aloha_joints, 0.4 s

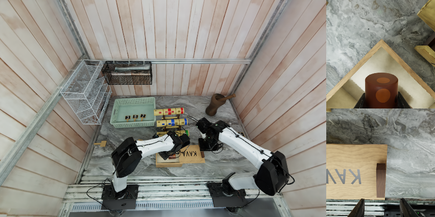R joints 30 80 62 -72 1 29, 195 -194 125, 0 0 -100, 1 -100 0, 44. L joints -60 108 79 -67 -19 -107, 205 53 77, 23 25 -94, 71 -70 -1, 34. Camera -118 62 904, 63 -1 -77, -2 -100 0
[-1.051, 1.889, 1.383, -1.171, -0.329, -1.874, 0.37, 0.523, 1.391, 1.085, -1.261, 0.011, 0.513, 0.47]

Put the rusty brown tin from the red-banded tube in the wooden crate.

[-1.051, 1.901, 1.341, -1.111, -0.326, -1.873, 0.24, 0.523, 1.391, 1.085, -1.261, 0.011, 0.513, 0.47]
